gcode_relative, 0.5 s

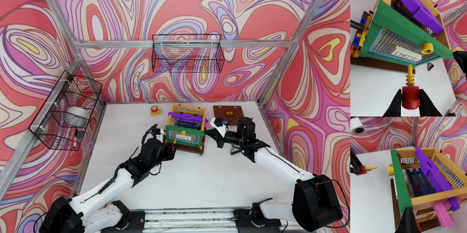R 334 -95 222, 46 83 -32, 88 -47 7, 0. L 273 70 193, 66 -57 -50, -17 -76 63, 21. Camera -119 63 905, 63 -1 -77, -2 -100 -1

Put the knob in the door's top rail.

T1 G91 G1 X0.0 Y0.0 Z0.0 A0.0 B-0.1 C0.0 S0.0
T2 G91 G1 X0.6 Y-15.2 Z5.5 A-1.4 B0.2 C-1.9 S0.0
